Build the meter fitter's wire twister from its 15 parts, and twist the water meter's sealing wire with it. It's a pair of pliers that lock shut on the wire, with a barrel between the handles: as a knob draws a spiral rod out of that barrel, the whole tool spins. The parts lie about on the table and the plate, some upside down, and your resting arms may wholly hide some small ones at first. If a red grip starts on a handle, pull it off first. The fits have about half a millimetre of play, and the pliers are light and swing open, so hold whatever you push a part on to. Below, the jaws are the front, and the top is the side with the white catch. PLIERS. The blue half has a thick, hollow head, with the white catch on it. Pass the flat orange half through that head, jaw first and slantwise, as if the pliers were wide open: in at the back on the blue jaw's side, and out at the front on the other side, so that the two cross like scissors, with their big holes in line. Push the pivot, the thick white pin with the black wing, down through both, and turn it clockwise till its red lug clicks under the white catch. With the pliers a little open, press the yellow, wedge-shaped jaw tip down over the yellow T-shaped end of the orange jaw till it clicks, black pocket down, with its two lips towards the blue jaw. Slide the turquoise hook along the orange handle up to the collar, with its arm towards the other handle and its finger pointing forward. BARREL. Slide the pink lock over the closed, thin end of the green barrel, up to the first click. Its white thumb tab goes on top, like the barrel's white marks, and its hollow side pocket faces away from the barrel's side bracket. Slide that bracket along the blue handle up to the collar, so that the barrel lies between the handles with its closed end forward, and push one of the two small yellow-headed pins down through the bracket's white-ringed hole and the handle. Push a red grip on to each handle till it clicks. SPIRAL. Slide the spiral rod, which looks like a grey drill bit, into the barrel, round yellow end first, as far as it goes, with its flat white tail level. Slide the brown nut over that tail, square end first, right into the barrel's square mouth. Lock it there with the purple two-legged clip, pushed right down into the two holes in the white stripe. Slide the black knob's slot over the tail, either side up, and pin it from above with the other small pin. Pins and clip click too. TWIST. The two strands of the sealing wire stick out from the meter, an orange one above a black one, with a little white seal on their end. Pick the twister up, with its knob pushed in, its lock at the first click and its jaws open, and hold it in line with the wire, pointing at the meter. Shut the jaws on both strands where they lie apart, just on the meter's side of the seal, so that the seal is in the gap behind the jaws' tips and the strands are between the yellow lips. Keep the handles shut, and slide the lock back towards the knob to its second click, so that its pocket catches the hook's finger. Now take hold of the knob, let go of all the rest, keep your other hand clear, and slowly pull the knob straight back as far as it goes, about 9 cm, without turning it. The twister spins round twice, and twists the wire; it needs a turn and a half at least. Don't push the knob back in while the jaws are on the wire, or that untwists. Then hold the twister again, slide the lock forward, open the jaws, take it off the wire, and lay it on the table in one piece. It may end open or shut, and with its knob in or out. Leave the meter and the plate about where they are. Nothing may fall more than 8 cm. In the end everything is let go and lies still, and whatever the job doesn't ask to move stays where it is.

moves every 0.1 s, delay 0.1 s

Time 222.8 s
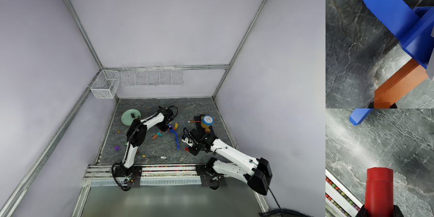C552 R553705304485599506572507569024 L499715353495600498574502432012

R501494502517526487490 L510482492503471496490
R493492508521525491490 L510483491503471496490
R481492513524524497490 L509483490503471496490
R472491515526523502490 L509483490503472496490
